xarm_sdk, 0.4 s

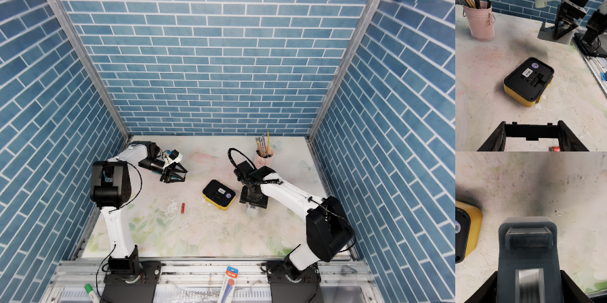R 248 -166 112, 15 -6 -99, -27 -96 2, 61. L 364 149 146, -13 -90 -42, -98 5 20, 52. Camera -135 -42 899, 65 -1 -76, -1 -100 1
right.set_servo_cartesian([247.9, -166.2, 112.1, 178.8, -9.1, -15.3])
right.set_gripper_position(566)
left.set_servo_cartesian([363.6, 148.5, 145.8, 154.1, -62.3, -69.5])
left.set_gripper_position(475)

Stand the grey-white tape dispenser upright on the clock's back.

right.set_servo_cartesian([251.3, -83.9, 124.6, 180.8, -15.0, -24.0])
right.set_gripper_position(368)
left.set_servo_cartesian([363.3, 148.5, 145.9, 154.2, -62.3, -69.7])
left.set_gripper_position(435)
